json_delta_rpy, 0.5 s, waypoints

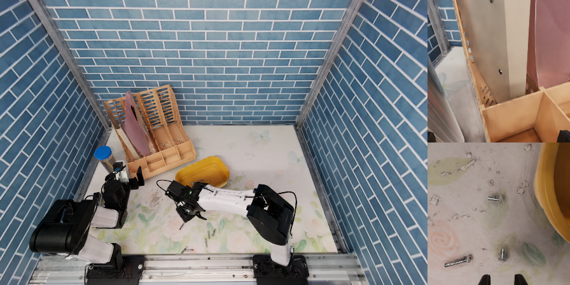R 194 44 62, 18 18 -97, 65 -76 -2, 21. L 361 323 118, 97 12 -20, 12 -99 -3, 93. Camera -122 -51 901, 63 -1 -77, -1 -100 1

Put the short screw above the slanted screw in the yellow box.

{"right": {"position": {"x": -4.7, "y": -5.0, "z": -27.4}, "rotation": {"roll": -1.9, "pitch": -0.6, "yaw": -1.9}, "grip": 0.23}}
